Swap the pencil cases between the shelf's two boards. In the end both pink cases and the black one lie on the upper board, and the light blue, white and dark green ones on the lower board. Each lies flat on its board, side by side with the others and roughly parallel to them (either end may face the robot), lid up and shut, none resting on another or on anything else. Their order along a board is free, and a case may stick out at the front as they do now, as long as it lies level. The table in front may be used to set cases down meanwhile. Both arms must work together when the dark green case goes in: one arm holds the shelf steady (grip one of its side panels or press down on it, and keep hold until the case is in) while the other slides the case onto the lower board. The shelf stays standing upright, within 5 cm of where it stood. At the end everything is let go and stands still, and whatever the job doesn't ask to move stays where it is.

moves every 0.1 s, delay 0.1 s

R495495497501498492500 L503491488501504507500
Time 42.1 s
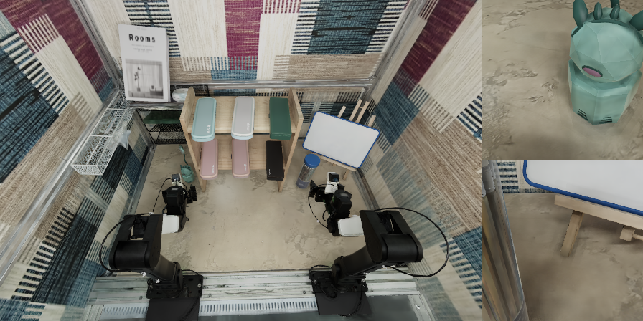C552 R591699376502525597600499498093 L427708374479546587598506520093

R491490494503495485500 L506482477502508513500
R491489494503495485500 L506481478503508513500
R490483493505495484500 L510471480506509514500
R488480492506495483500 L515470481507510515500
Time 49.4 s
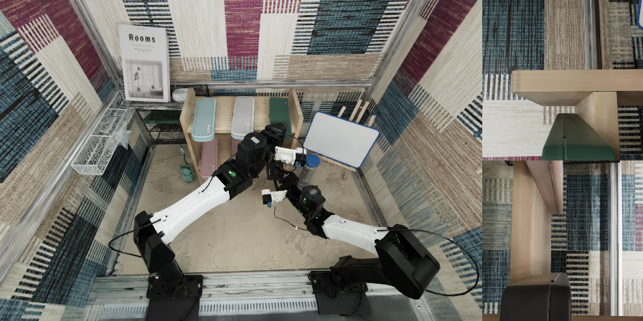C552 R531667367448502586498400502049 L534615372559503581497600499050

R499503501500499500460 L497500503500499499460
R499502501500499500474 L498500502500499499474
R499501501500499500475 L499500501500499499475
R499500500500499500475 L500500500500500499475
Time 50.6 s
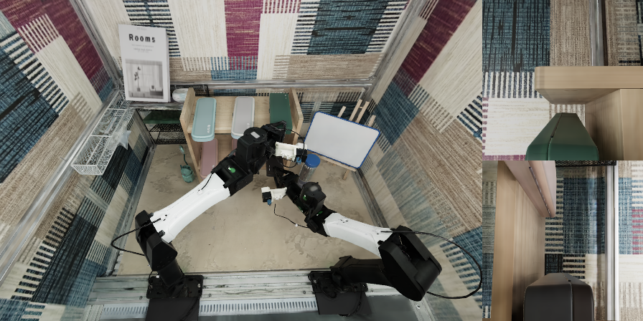C552 R530665368447503585498400502026 L534611373558502581498600498026

R502494498 L499496499
R501494499 L499496499
R500497500 L499496499
L499497499
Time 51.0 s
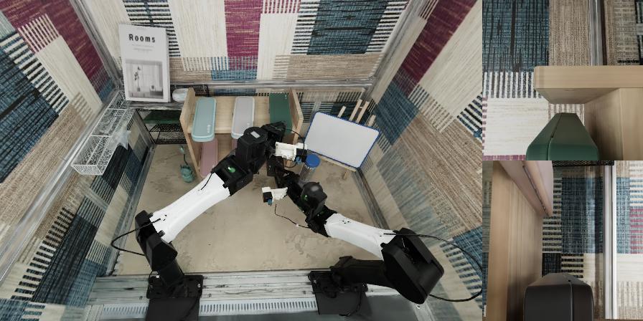C552 R531663367447503585498400502026 L534611373558503581498600498026

L499497499
L499498499
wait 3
R498493489499501499490 L491491490500502501490
R496485478498502499490 L483483481499505501490
R495476469499502499490 L473476477499506501490
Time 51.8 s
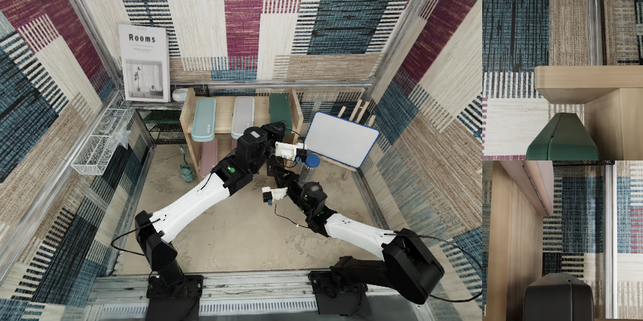C552 R530663366447503585498400503026 L533611372559504581497600497026

R494471466500501499490 L463468474501507499490
R497476469498502498490 L459466475502506498490
R500492481497503496490 L472477481501505499490
R503495481496503495490 L475489485499505500490
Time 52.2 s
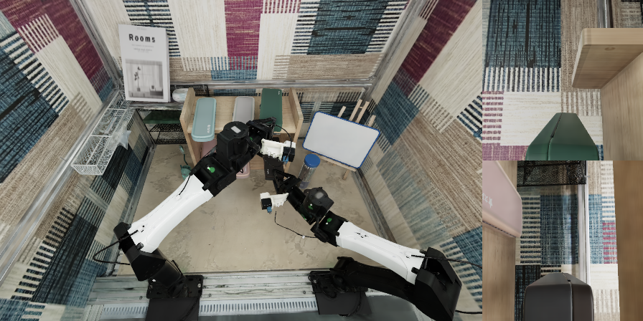C552 R526651354444499583501400499026 L522601366562502578499600499026

R504493478496502495490 L475498489498506502490
R503485470497501496490 L468499490497505503490
R503485476 L473498489498504502490
R506485479499502497490 L474496485499505501490
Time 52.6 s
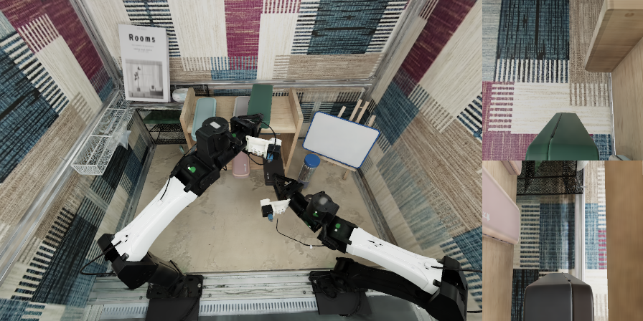C552 R525645345442501582499400501026 L513597365564502577499600499026

R507488479498503496490 L473498485498506501490
R507484473498502495490 L467501488497506502490
R506486478499501497490 L475504490497505502490
R508483482499501497490 L478504487497506502490
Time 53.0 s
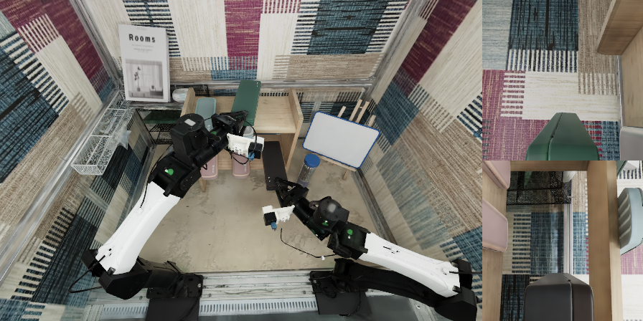C552 R525637336440501580499400500026 L501592362565500576500600500026

R507484482498500495490 L478504486497506502490
R505478478498498495490 L472504486497506502490
R504482480499498496490 L475504488497504502490
R504479488499498496490 L476502485498505501490
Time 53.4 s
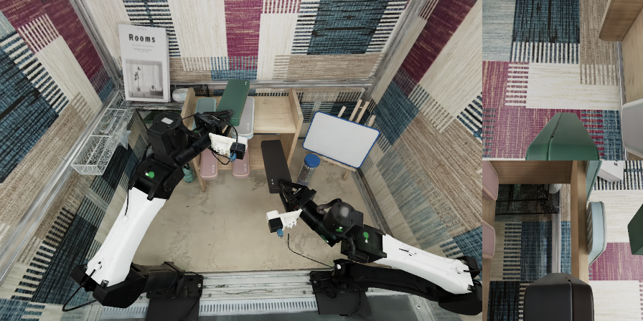C552 R526628328437500577500400500026 L492590360566500575500600499026

R501478495499498495490 L476502484497506501490
R498470495499496495490 L470501485497505501490
R496478495500496496490 L478502486497504501490
R493483505500496496490 L481499483498505501490
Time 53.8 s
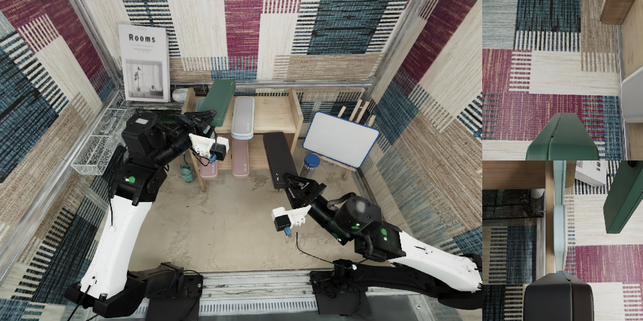C552 R527615326435499576501400500026 L481589358566501575500600499026

R490487516499497495490 L479497482499504500490
R488480524499497496490 L472495483499503500490
R487488517499497496490 L481497485
R488497520499496497490 L487497485499504500490
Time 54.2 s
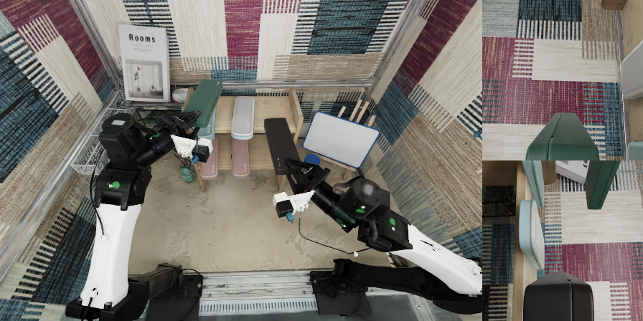C552 R527606332436499577501400499026 L471587355565501576500600499026

R491502527499498497490 L488500487498504500490
R493498538499500498490 L483500488497502500490
R492498531 L486500490
R491502529500498500490 L488500490498501500490
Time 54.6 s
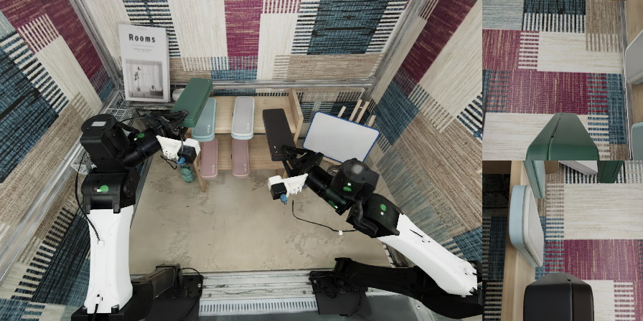C552 R526605342438502578498400501026 L464585353565500576500600499026

R494504531501499501490 L487501492498499500490
R496503538501501502490 L482502495498497500490
R497507541 L488502495
R497509540502500502490 L496503495
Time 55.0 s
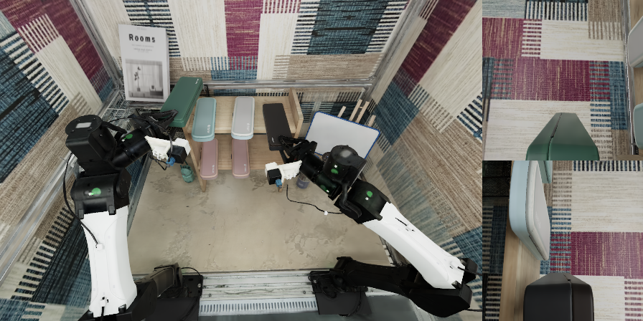C552 R526608354441504580496400502026 L459583352562500578500600500026

R497506528502499503490 L502504495498502500490
R496508524502499503490 L503504496
R497514523501499502490 L502504497
R498518523500500501490 L501504497
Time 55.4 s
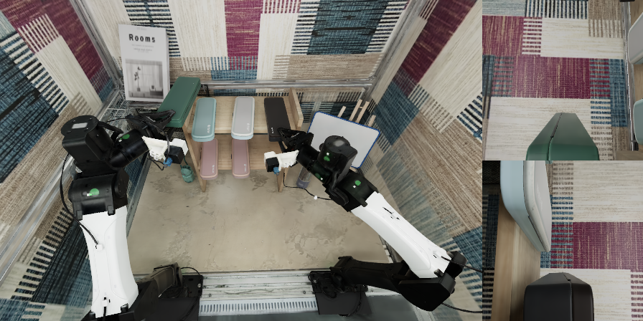C552 R527610364442502582498400501026 L458583352562500578500600500026

R500522524 L501503497
R497518515 L501503498
R496512508 L500503500
R495508504499499501540 L500502501
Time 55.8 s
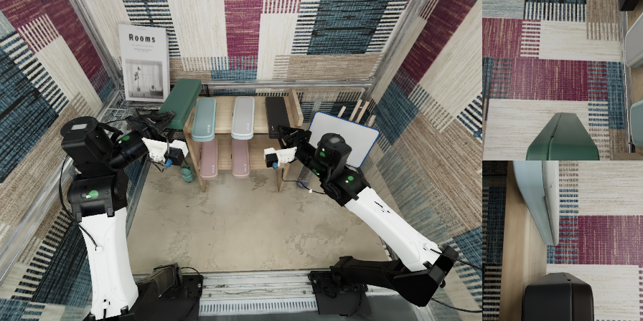C552 R528613369444502583498400501026 L458584350563501578500600499026

R496508503499499501540 L499502502
R496509503499500500540 L499502502
R496511504498500500530 L500502502
R496513503497500499525 L500502502
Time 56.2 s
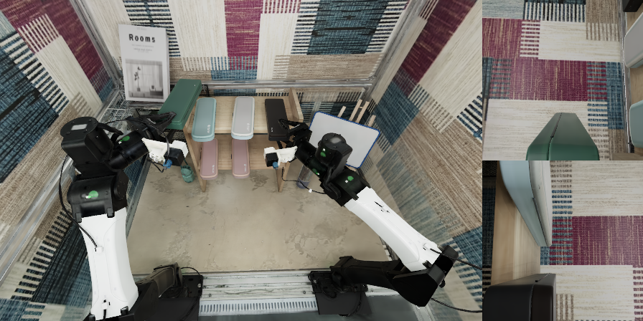C552 R528612370443500582499400499074 L458584350563501578500600498026

R498513504497500499512 L499502502
R498510503 L499502502
R499505501 L500502502
L500502502
